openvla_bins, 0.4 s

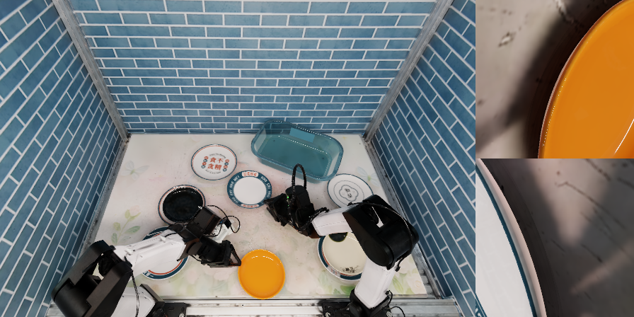R 117 177 979, -54 -6 84, 41 85 32, 26. L -12 332 815, 68 56 47, 71 -32 -63, 31. Camera 890, 1 -63 -77

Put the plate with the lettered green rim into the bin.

125 126 132 128 128 128 70 128 128 128 128 128 128 89
